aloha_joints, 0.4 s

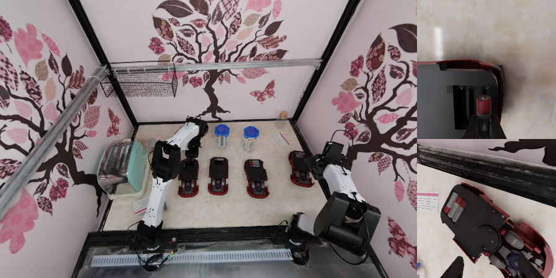R joints -30 69 44 -30 -1 44, 271 -457 131, 50 -27 -82, -85 -33 -40, 54. L joints -24 136 120 -87 -11 -115, 384 159 80, -10 28 -96, 99 0 -10, 13. Camera -150 49 860, 65 0 -76, -3 -100 -3
[-0.427, 2.369, 2.102, -1.520, -0.197, -2.015, 0.14, -0.520, 1.206, 0.764, -0.527, -0.012, 0.776, 0.59]

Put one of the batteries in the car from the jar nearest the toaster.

[-0.424, 2.364, 2.087, -1.508, -0.198, -2.009, 0.00, -0.520, 1.206, 0.764, -0.527, -0.012, 0.776, 0.60]
